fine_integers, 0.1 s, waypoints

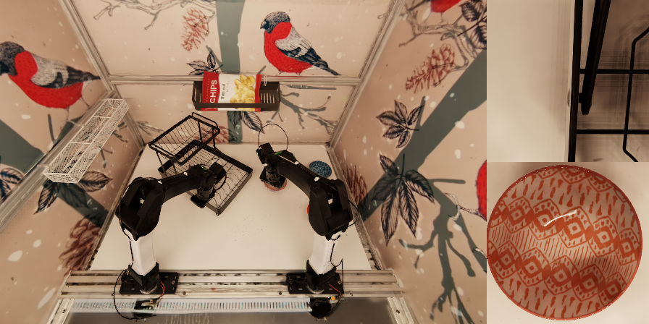R 386 -177 112, 31 -15 -94, -45 -89 -1, 40. L 317 148 50, 15 23 -96, 85 -53 1, 33. Camera -139 -32 861, 65 -1 -76, 0 -100 1
38596,-17702,11208,29429,-7071,5285,4045,31710,14820,5038,-26190,-14500,-3667,3339

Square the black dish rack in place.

38520,-17740,11190,29387,-7083,5440,3997,30746,12880,6054,-27033,-14174,-2266,3402
